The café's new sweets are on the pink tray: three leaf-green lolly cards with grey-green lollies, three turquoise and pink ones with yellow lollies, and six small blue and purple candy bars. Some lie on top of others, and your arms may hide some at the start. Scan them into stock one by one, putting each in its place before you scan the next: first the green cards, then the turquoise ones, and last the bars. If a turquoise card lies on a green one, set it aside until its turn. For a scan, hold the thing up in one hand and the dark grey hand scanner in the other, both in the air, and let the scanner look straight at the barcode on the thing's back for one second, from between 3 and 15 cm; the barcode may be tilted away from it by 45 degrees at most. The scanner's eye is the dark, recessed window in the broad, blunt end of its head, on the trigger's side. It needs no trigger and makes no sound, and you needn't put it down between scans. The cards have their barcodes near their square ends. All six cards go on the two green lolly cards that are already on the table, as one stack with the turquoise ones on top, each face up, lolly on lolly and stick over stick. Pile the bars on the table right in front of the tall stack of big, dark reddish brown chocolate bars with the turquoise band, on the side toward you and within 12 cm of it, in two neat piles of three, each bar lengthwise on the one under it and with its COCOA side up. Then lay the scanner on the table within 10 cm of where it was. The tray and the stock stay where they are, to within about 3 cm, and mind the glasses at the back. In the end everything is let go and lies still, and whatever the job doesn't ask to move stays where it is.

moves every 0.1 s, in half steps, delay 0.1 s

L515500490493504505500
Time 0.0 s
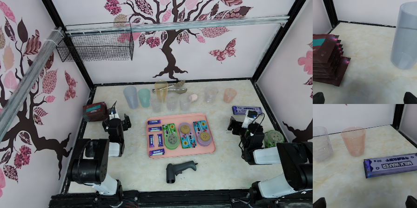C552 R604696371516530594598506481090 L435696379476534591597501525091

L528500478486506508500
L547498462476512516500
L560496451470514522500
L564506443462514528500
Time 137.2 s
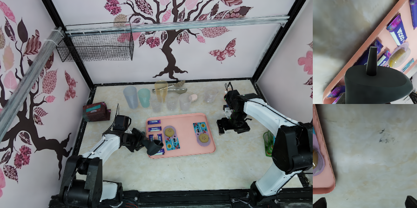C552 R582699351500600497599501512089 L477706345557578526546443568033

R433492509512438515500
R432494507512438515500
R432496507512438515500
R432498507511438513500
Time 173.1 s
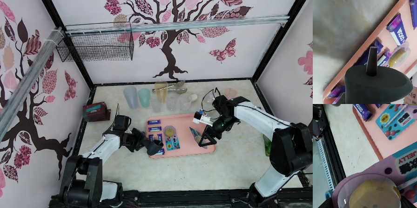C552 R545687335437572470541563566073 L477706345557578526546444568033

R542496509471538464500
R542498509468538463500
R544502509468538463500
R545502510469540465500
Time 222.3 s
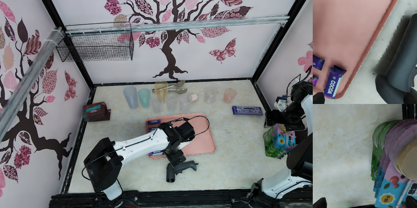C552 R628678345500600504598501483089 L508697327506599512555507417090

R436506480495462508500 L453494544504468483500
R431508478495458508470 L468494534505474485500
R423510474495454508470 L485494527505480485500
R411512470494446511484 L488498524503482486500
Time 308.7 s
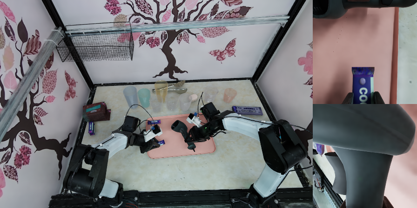C552 R531704343431571488568569525033 L494702343579560513528484405023

L526432556490482446490
L523432553488484447490
L520434550488486447490
L519432548488488447490
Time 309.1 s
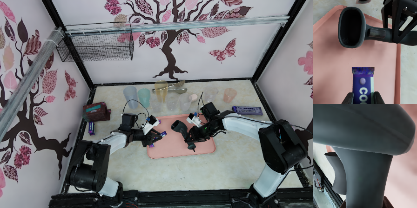C552 R531704343431571488568569525033 L497696351589542519533470411023

L517430549488488447490
L517428549490490446490
L515424550490492448490
L511426545494494453490
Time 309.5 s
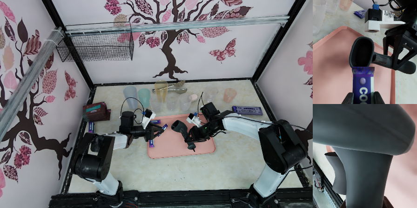C552 R531704343431571488568569525033 L500691358595523523531452418023

L509426539499494460490
L504438526506496472490
L499450515510498481490
L498462507511500489490
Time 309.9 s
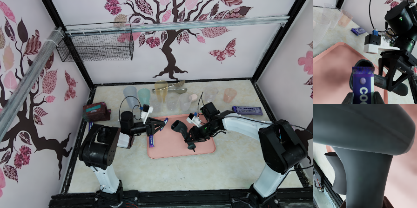C552 R531704343431571488568569525033 L501685362596510525526444421023

L496476506510500494490
L496484506507500497490
L496488506507498497490
L496490506506498498490
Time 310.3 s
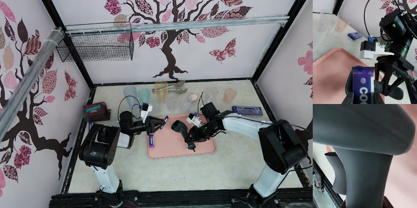C552 R531704343431571488568569525033 L501683362597507524524445420023

L498494505
L497498503
hold
hold
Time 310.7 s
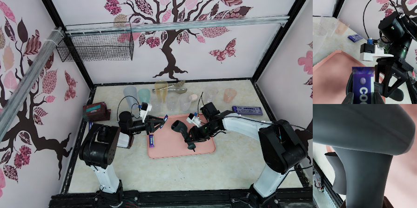C552 R531704343431571488568569525033 L501682363597506525524446419023

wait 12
L483506505497496508490
L466512507491492514490
L440518511486488525490
L426514509484486530490
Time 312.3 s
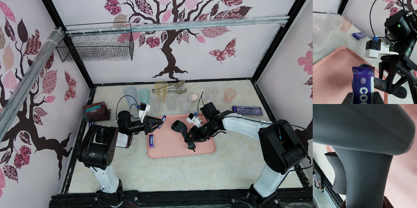C552 R531704343431571488568569525033 L496685364595512529531444423023

L448512505486492525490
L446522500480492527490
L440534495476490531490
L445524498482490526490
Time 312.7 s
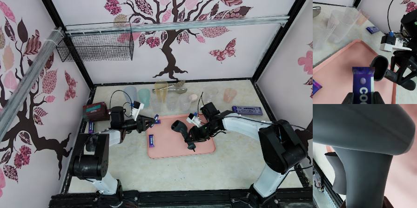C552 R531704343431571488568569525033 L484688367589529536546443432023

L439518498483488528490
L436522495482488531490
L445514496486490525490
L439512498487486527490
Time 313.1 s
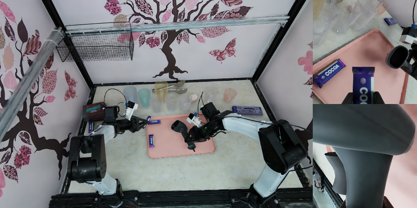C552 R531704343431571488568569525033 L474691368582542539557444440023

L434516496485484527490
L445506498488486524490
L437504503489482526490
L433508505488480528490
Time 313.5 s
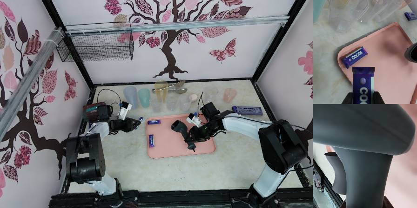C552 R531704343431571488568569525033 L465695369573554542569447450023

L443502503492484523490
L436502506492482524490
L432506507491478527490
L443502507494482524490
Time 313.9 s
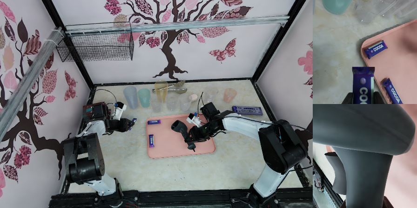C552 R531704343431571488568569525033 L455698370560565546580454462023

L435504510495478526490
L427506511495474526490
L440500511497478520490
L432500514498474522490
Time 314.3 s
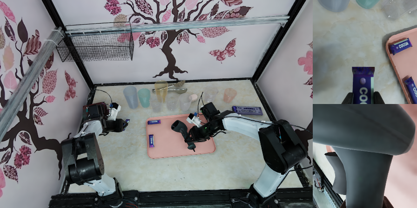C552 R531704343431571488568569525033 L444701370546573550589463473023

L426502518497472525490
L436498518500476522490
L427500522502472523490
L420504525503468525490
